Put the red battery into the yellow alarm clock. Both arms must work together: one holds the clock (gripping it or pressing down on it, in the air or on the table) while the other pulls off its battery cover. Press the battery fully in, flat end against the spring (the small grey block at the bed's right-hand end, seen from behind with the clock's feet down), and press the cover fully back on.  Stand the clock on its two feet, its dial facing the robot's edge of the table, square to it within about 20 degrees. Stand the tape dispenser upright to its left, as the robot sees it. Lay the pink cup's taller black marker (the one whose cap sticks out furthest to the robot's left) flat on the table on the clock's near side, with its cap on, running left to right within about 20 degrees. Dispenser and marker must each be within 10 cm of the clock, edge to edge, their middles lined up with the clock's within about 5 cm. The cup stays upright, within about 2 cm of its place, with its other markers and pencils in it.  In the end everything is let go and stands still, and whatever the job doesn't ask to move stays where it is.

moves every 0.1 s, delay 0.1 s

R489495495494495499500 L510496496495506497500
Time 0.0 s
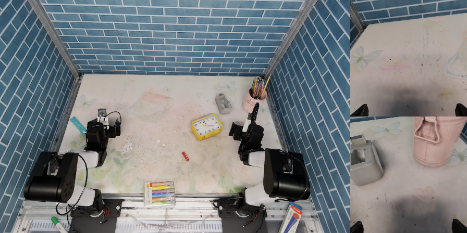C558 R594711371516548586598501481092 L424707374491540591599512505093

R478491490489491498500 L520492492489511494500
R462482484481484497500 L534483488482519489495
R449477479475478496500 L545476487477525486495
R443490470467474495500 L552481480470529484494
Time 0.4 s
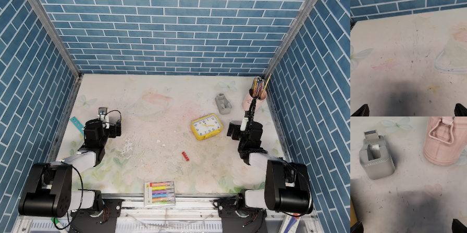C558 R584704370507555583600498493092 L431699373506548588599506490088

R442508460461473494500 L556493471464531483500
R443528452457473493500 L558500463461532483495
R444534449456474493500 L558499459460533483500
R453533453461477493500 L559496458461534482495
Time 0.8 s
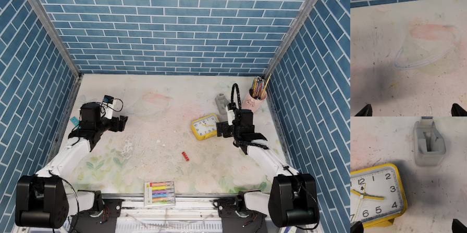C558 R564703364490579561597495522092 L446692369536567565592485464083

R462527459467480494500 L558491457462534482500
R480517469478488496500 L557486456463534482495
R491509479487493498500 L557482456464534481500
R498503486493497499500 L550481457467530482500
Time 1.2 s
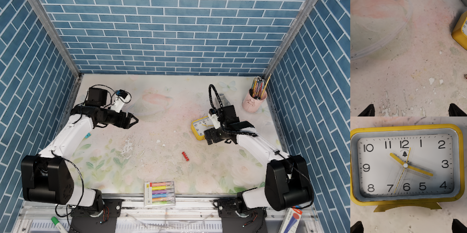C558 R555710356486592537593499538092 L462688363561575525574458447077

R499500492496498499500 L543482458470526484500
R498499494497498500500 L527486465478517488500
R498498496 L515488473486510492500
R498498497 L506491480492505494500
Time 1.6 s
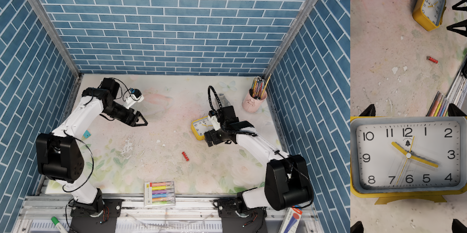C558 R555711354486593535592500538092 L471685356570571496558439445077

R498498499 L505491487495503496500
R498499499 L504491491497502496500
L504492493497502496500
L503492495498502497500
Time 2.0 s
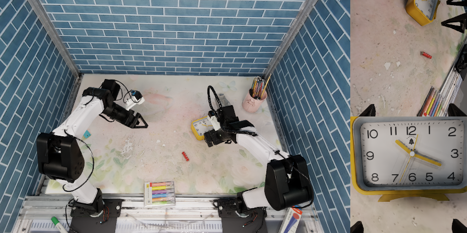C558 R554710354485593533592500540092 L471684353572569492556436447077

L502494498
L501497499
hold
L500503500
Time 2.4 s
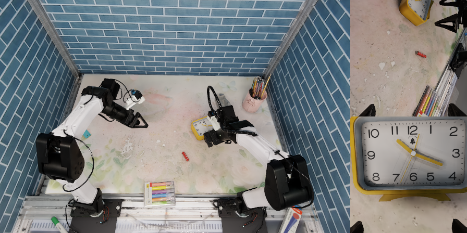C558 R554710354485593533592500540092 L472682352573568491554435446077

L500503501
L500503501
L500502501
hold
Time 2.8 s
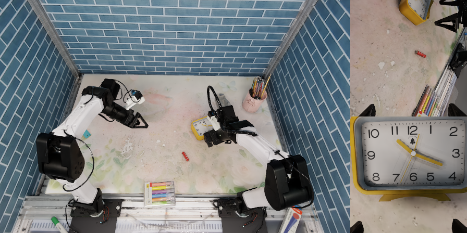C558 R554710354485593533592500540092 L472682352573568491554435447077

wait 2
R502508503
R503516504
R503516504500499500500
R503521501
R504522500
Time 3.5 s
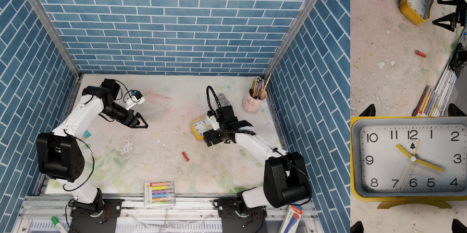C558 R554712355485593534591500541092 L472682352573568491554435447077

R505523500
R505521499
R505518499
R504516499
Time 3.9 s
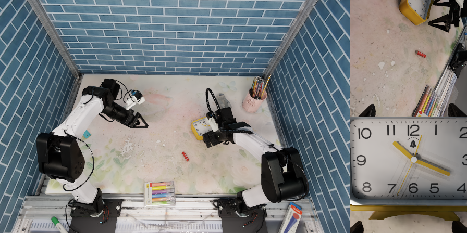C558 R554717356484593534591500541092 L472682352573568491554435447077

R505517498
R505518497
R505517497
R505514497
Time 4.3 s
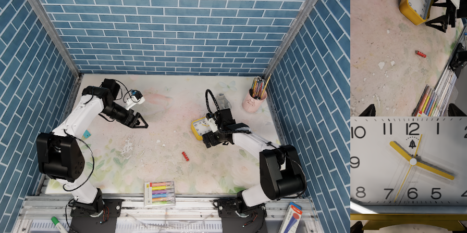C558 R554720357484593534591500542092 L472682352573568491554435447077

R505511497
R505509496
R504509496
R504509495
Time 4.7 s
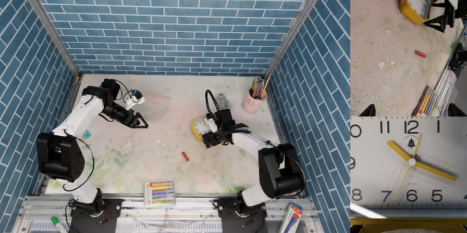C558 R554720357484592535591500541092 L472682352573568491554435447077

R504509495
R504508495
R503504497
R501502499
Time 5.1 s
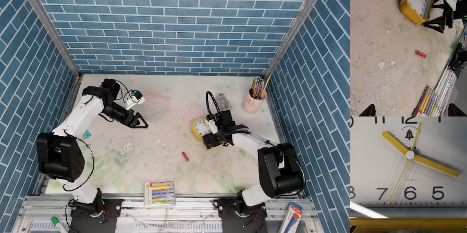C558 R555722356485593534591500541092 L472682352573568491554435447077

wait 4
R499500502
R498500505
R497500508
R496497511
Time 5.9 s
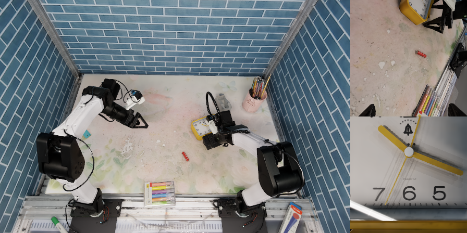C558 R555724356485594532591501541092 L472682352573568491554435447077

R495494514
R495495514
R496495512
R496495509
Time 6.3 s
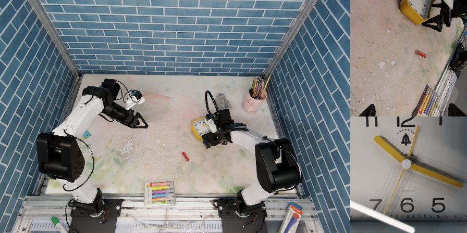C558 R554724358485594532591500541092 L472682352573568491554435447077

R497495507
R497495506
R497495506
R497495506
R497495506502499500476
R498496504501500500475
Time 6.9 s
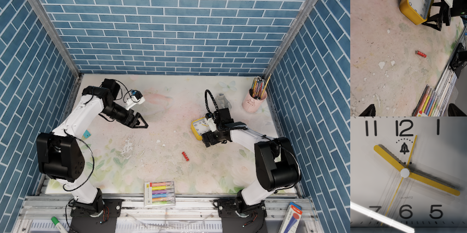C558 R554723360485593533591500541087 L472682352573568491554435447077

R499497502501500500482
R500497502501500500482
R500497502501500500482
R500497502
R500497502
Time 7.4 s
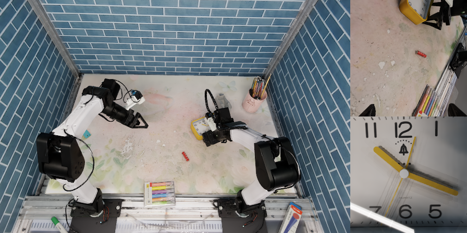C558 R554723360485593532591500541087 L472682352573568491554435447077

R500498502
R500498502
R500498502
R500498502
R500498502
R499498502
R499498502
R500498502
R500498502
R500498501
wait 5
R500489501505500502490
R499480502510500504490
R489475500516498509490
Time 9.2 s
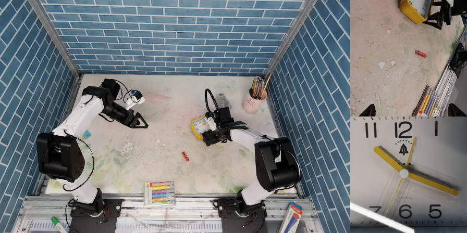C558 R554720361484592536591500541087 L472682352573568491554435447077

R479478497519495512490
R465489494519492514490
R453495495519489516490
R446496497520488518490
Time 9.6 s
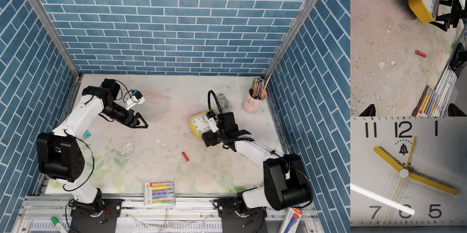C558 R547715358473581552588499547087 L472682352573568491554435447077

R445492500522489520490
R446486503525490521490 L510502504
R445483505526490522490 L521504508
R444483505526490522490 L535507515
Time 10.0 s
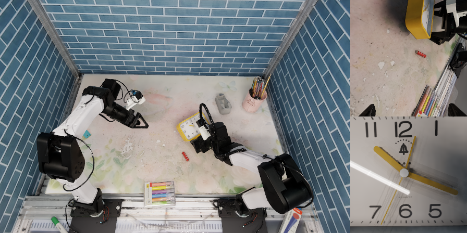C558 R532715356455565561581501558087 L474683352573568489554434447077

R445484503525490522490 L544507522
R451482502524491521490 L542503527503497499500
R457477503523492520490 L537498529505496499500
R472475505518495516490 L522494524505496499500
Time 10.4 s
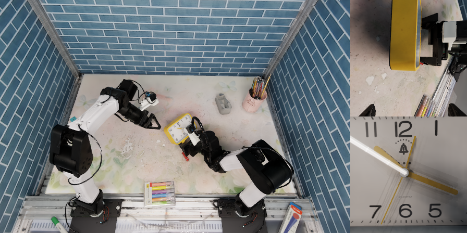C558 R517717355440546565573501568087 L488688355572568485553433448077

R485477504513498512490 L511492519505496499500
R494481502508500509490 L503491514504497499500
R497490500504500506490 L502492511504497499500
R499497497502500504490 L501492510504498499500
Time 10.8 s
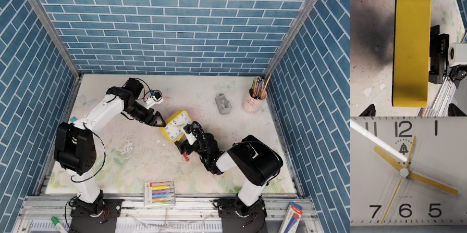C558 R513711357435534568572499569087 L491688357572568487554433449077

R499500496500500503490 L501492510504498499500
R499502496 L501492508504499499500
R499503497 L501494506503500499500
R500502499 L500497503
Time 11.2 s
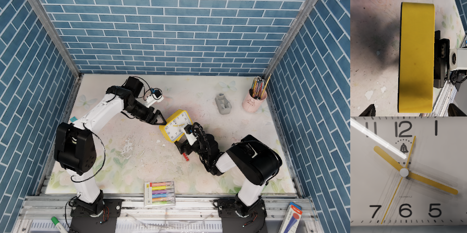C558 R513711357435532568572500569087 L491687359573568490554435447077

hold
hold
hold
L509506500500500500495
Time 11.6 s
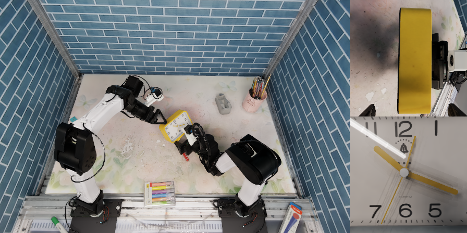C558 R513711356434532569572501569087 L491686359573568490554435447077

L518511499500500499495
L525518499500500499489
L528526496499500500491
L523528495497499501495
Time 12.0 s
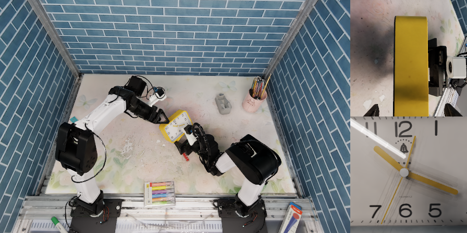C558 R513711356434532569572501569087 L497688359574567491553435445065

L517525498
L509516500
L505511500
L502509498
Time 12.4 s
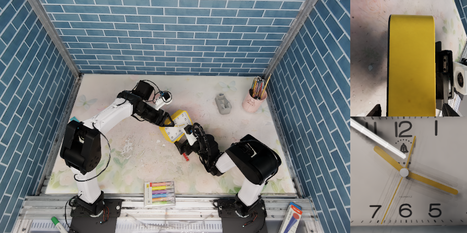C558 R513711356434532568572501569087 L501692360574567492553435446064

L501510496
L501510495
L501510494
L501509495498501501460
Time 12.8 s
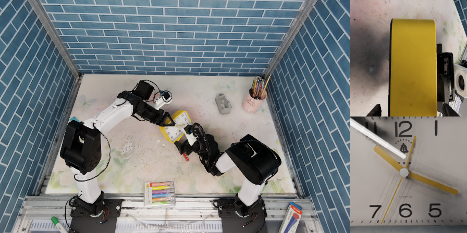C558 R513711356434532568572501569087 L501693359573567492554435447064

L500505497499501500460
L500503499500500500460
L499502500500500500460
L499502501500500501460
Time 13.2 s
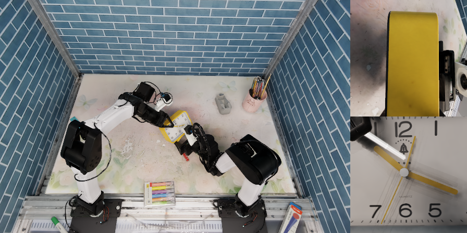C558 R513711356434533568572501569087 L502694358574567490553434447041

L499501501501500501460
hold
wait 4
R500499501501500500514
R500499501501500500506
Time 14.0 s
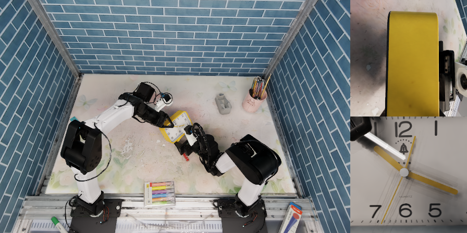C558 R513711356434533568572501569087 L502694358574567490553434447041

R499499501501500500505
L501498498
L502497497498501498490
L502497497498501498490
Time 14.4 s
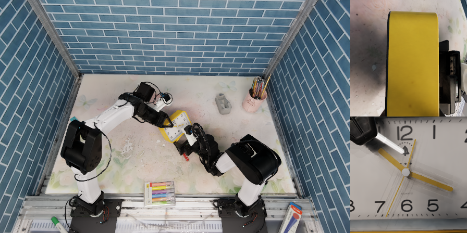C558 R513711356434533568572501569091 L501695359572569492556437446041

L502497497498501498490
L502496497498501498490
R508496493 L502496497498501498490
R517494484 L502496497
R527486471499499500500 L502496497
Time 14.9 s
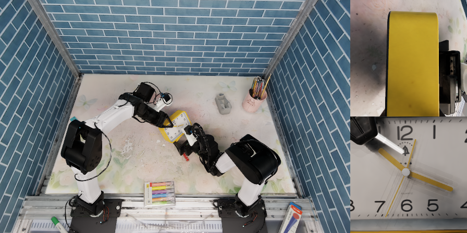C558 R514711355434532568572500569091 L501696359572569491555436447041

R533478463497498499500 L502495500
R528470466492498497500 L500494500509504498490
R520473469487496493500 L497494499517508498490
R514489468478495488500 L494494496528515497490
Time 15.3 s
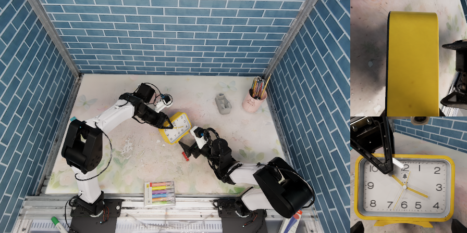C558 R521690347432520570571498570091 L501697357572569489553436445041

R514503469472495484500 L490491494537520497490
R513510468467494481500 L490484496546523496490
R512510466464493480500 L490481500551524496490
R506513466460490479500 L490483501552525496490
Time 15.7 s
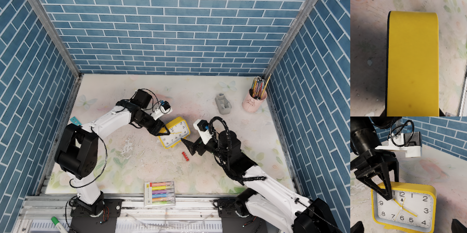C558 R521676343430534563567502574091 L497699352572569493537453419041

R501516466457488478500 L490485503553525496490
R497528468454487477500 L490487503553525497490
R495534467453486477500 L490487503553525497490
R493538466454485477500 L488486502554524497490
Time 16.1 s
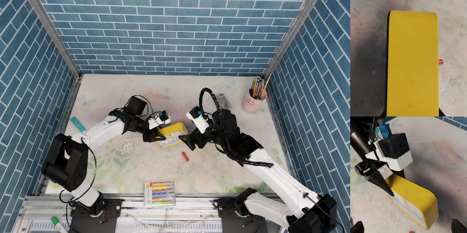C558 R516672343432561541560515579091 L493699347575566501510489401041

R491533466456485479500 L485487501554524496490
R488533469457485479500 L481490495554523497490
R485533469457485480500 L479493491554523498490
R484538472459487480500 L476497483554522499490
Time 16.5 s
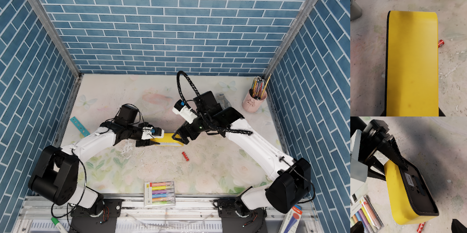C558 R508679345440580509554531578091 L486702343577563510487531406041

R485540474461489480500 L474499478554522500490
R486541476464491481500 L472501476553521500490
R487539479467492482500 L472503476552520501490
R487536477471494484500 L481505485542516500490
